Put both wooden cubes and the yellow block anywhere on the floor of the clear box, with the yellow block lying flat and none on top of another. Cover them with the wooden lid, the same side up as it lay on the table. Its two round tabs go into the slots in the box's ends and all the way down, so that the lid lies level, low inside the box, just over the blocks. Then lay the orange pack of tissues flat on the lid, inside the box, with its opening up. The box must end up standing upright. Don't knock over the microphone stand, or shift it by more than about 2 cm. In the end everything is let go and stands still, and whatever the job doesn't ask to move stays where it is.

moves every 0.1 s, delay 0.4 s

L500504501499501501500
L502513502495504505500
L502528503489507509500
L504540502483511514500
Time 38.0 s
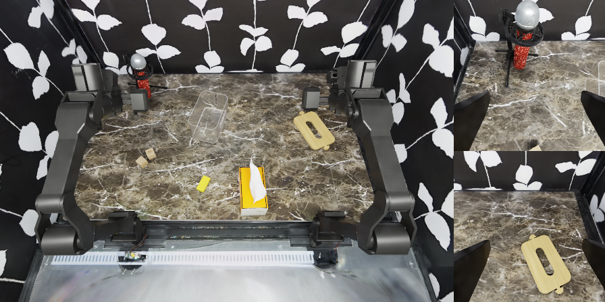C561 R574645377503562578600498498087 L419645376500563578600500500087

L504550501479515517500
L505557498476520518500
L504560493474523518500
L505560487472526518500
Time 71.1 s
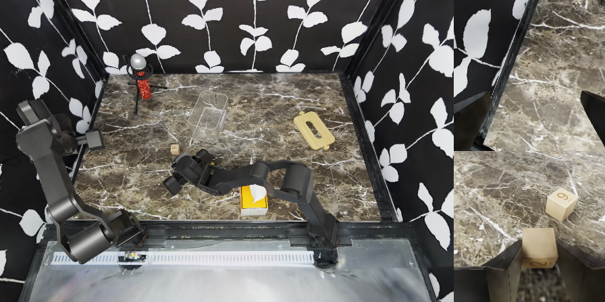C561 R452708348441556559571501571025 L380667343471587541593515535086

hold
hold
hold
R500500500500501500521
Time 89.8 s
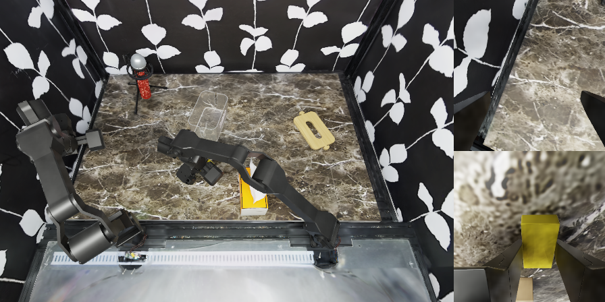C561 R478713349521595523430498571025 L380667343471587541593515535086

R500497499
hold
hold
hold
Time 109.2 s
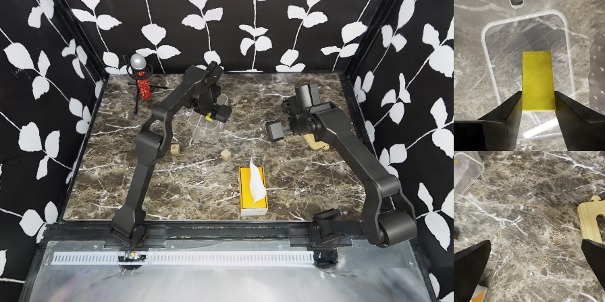C561 R547673367484582555596500529086 L478703399506599513589501455024

L500499500500500500520
hold
L500491500502500499500
L500483500504500498500
L501471500507500496500
L500464500508500495500
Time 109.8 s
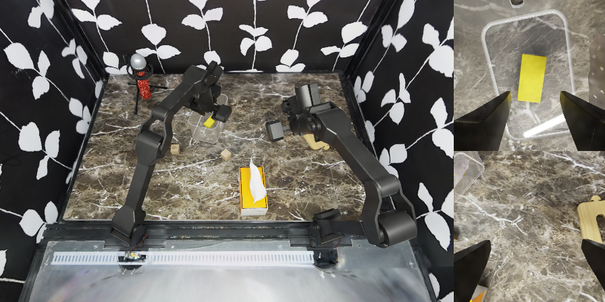C561 R547673367484582555596500529086 L478702399506599513589501455044

L500459500510500495500
L500456500510500495500
L501459498509502497500
L501463495507505498500
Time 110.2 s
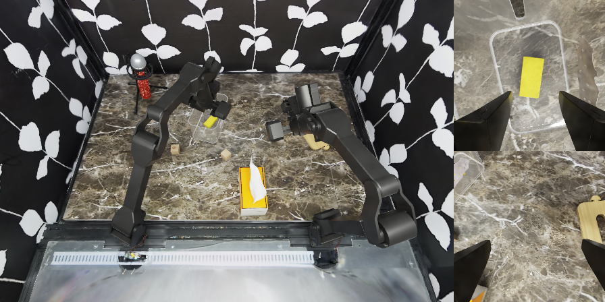C561 R547673367484582555596500529086 L478692399510597521589500455044

L504467492508510500500
L505470489509513500500
L506473488510514500500
L506477488510515500500
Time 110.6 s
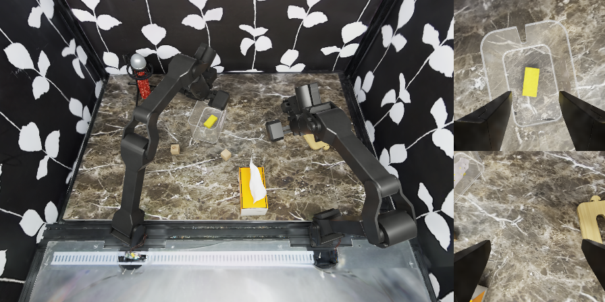C561 R547673367484582555596500529086 L479676399516593532588501452044

L505478488510514500500
L506480488510514500500
L504489493506509500500
L501497498501503500500
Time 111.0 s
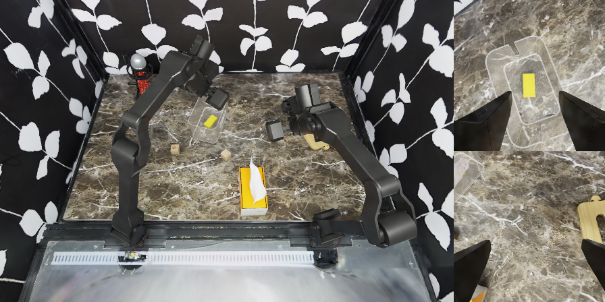C561 R547673367484582555596500529086 L481665395523588541577509437044

hold
hold
hold
hold
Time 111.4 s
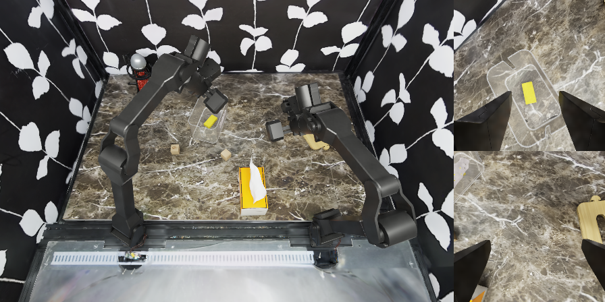C561 R547673367484582555596500529086 L482660392529585545568515428044

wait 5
L501501500500501501500
L502505498500503503500
L504511495500508505500
L506517493499513507500
L509521491498517509500
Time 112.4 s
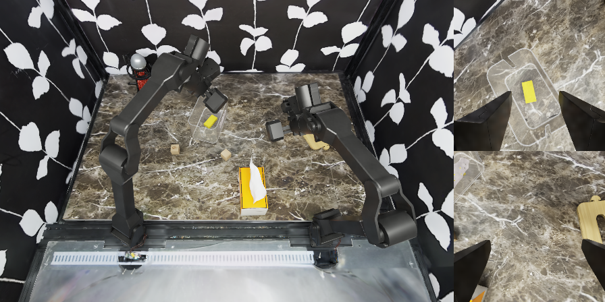C561 R547673367484582555596500529086 L482660392529585544568514428044

L510524489498520510500
L511528486497523511500
L511530484497525512500
L511531481497527512500
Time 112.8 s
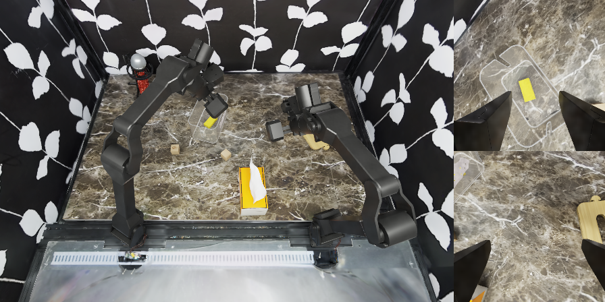C561 R547673367484582555596500529086 L485665390528588539555518418044

L510532480496529511500
L510533479496530511500
L508533478496530510500
L507531478495530509500
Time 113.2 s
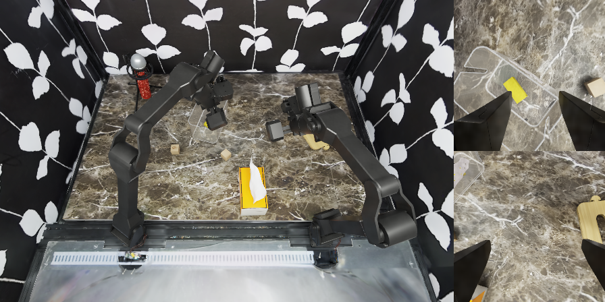C561 R547673367484582555596500529086 L489676384525593526521521404044

L507529477495530508500
L505527478495528507500
L505523479495526505500
L503521481495523504500
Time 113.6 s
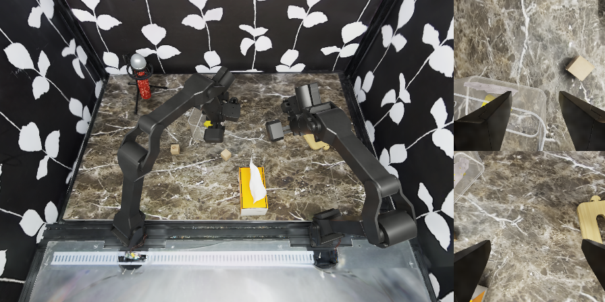C561 R547673367484582555596500529086 L493687377520597512483515403044

L502518483496520503500
L501514486496516502500
L502510490497512501500
L500506494498507501500
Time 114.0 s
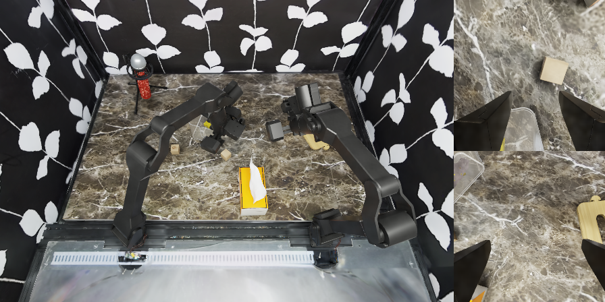C561 R547673367484582555596500529086 L495698367513599497444505417044

L500503498
hold
hold
hold
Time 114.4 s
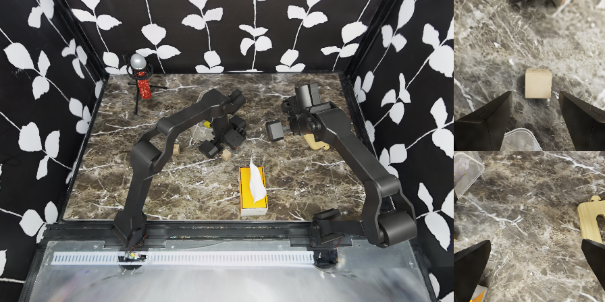C561 R547673367484582555596500529086 L496703363510599490430500428044

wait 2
L500503499
L500505499
L500506499
L500506499
L500505499
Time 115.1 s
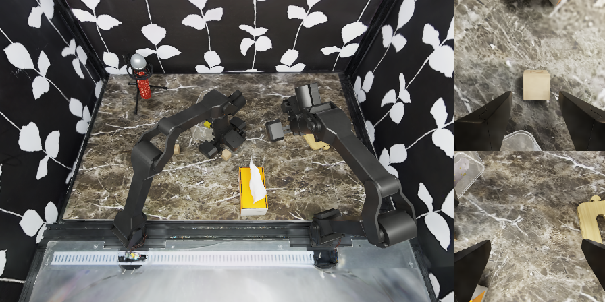C561 R547673367484582555596500529086 L496703363510599490430500429044

L500505499
L500505499
L500505499
L499505499
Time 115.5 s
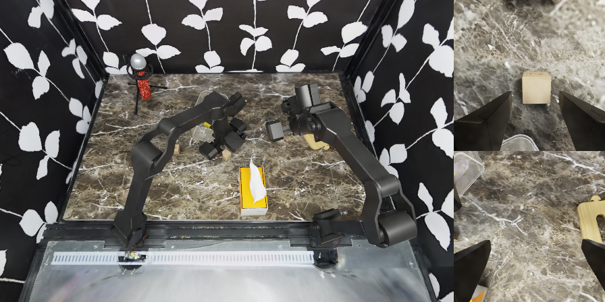C561 R547673367484582555596500529086 L496705363510599490430500429044

L500505499
L500505499
L500505499
L500506498
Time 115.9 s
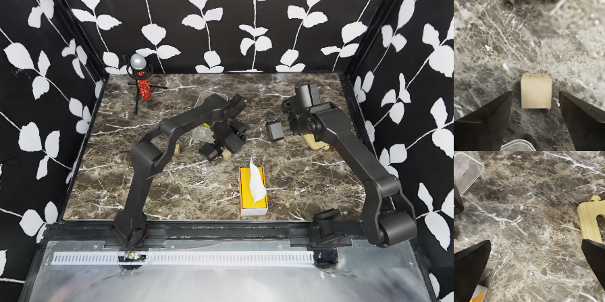C561 R547673367484582555596500529086 L496707363510599490430500429044

L500504499
L500503499
hold
hold
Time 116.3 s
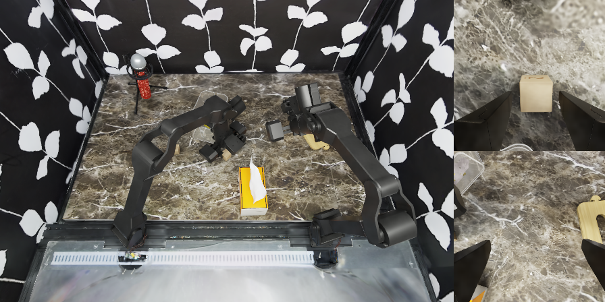C561 R547673367484582555596500529086 L496709363510599490430500429044

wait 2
L500500500500501500460
L500500500500501500460
L500500500500500500471
L500500500500500500477
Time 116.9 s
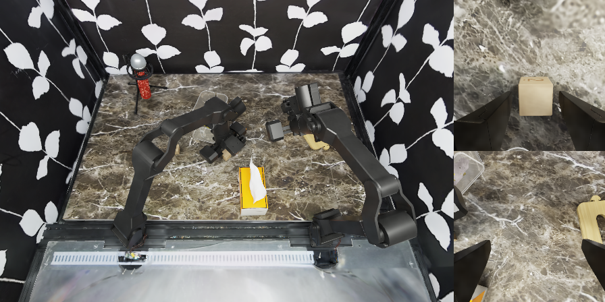C561 R547673367484582555596500529086 L496710362510599490430500429044

L500500500500500500477
L500500500500500500477
L500490500
L500480500
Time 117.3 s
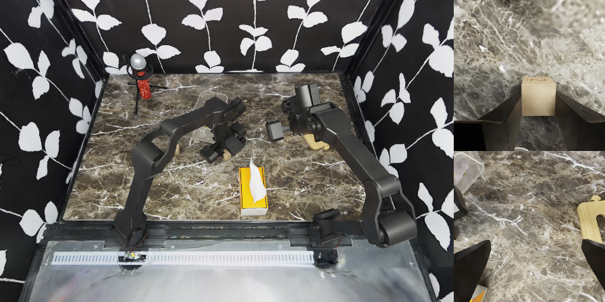C561 R547673367484582555596500529086 L496710362510599490430500429025

L498468503501498499490
L497460506502497498490
L495456512504493496490
L493455515505491495490
L491457520506489494490
L491458522506488494490
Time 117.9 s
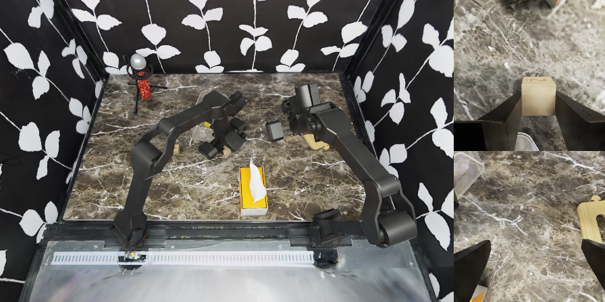C561 R547673367484582555596500529086 L495701363510599490430500428025

L493464520506489494490
L493471517505490495490
L497485508503495497490
L498494502
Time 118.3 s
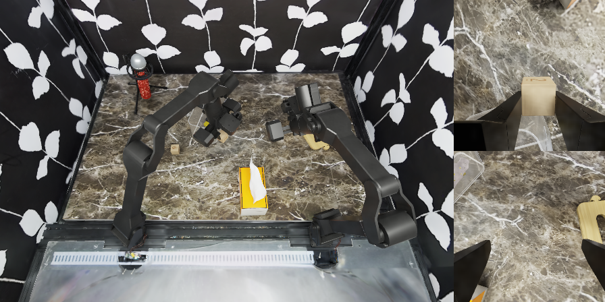C561 R547673367484582555596500529086 L492682371519598501443512419025

L499500500
hold
hold
L495504516500491499490
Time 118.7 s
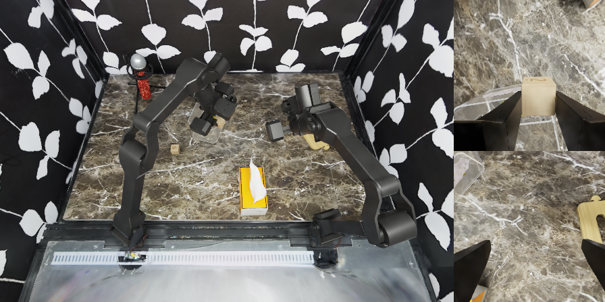C561 R547673367484582555596500529086 L490674375523597507451518415025

L482512547500474496490
L476516555500469495490
L485510532499482497490
L498502507500496499490
L502499499
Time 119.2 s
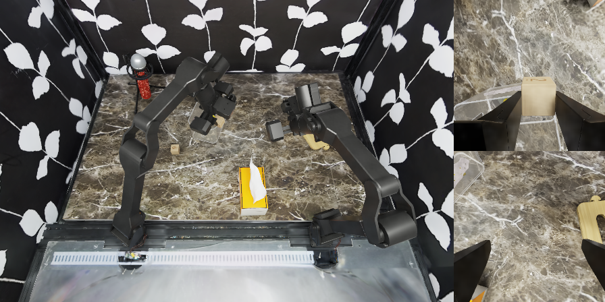C561 R547673367484582555596500529086 L488676383524597511464519409025

hold
hold
hold
hold
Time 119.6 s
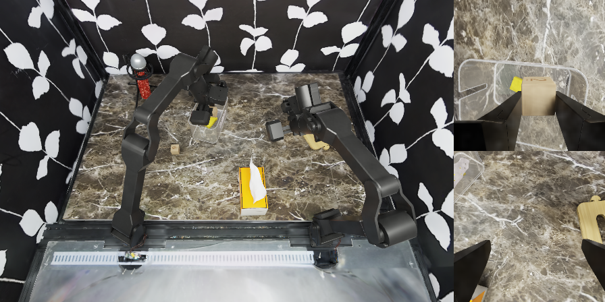C561 R547673367484582555596500529086 L484679391524596515480520404025

L499504500499500501490
L499508500
L500511500498500501490
L500511501497500501490
L500511500497500502490
L500509500
L500509500498500501490
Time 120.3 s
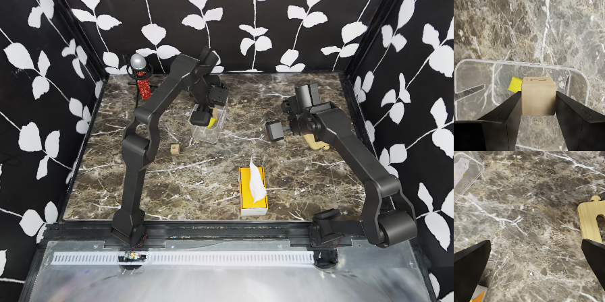C561 R547673367484582555596500529086 L483681391523596513480518404025

L500510500
L500511500498500501490
L500511500497500502490
L499510500497500502490
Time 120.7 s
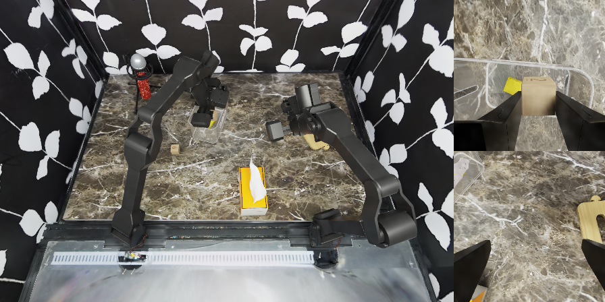C561 R547673367484582555596500529086 L483685391521597510480515403025

L500509500
L501510500498500501490
L500510500
L500510500498500501490
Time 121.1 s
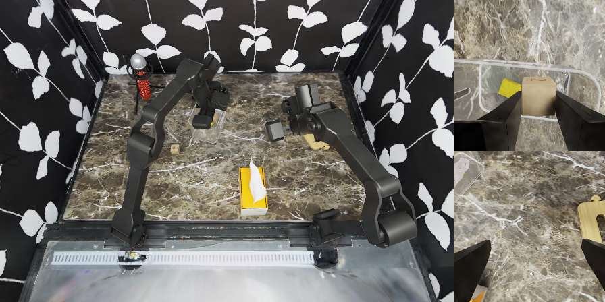C561 R547673367484582555596500529086 L483689391519598506479510403025

L500511500498500502490
L500508500498500502490
L500507499
L500506500498500501490
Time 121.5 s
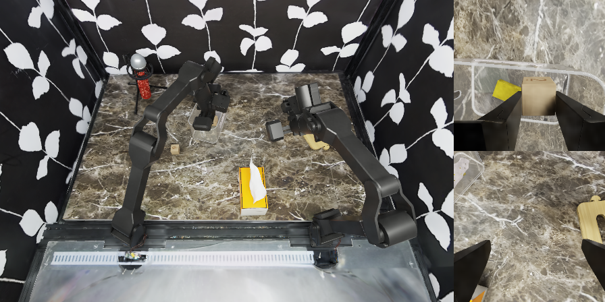C561 R547673367484582555596500529086 L483693391518598504479508403025

L500506500
L500505500
L500506499499500500490
L501505500499500500490
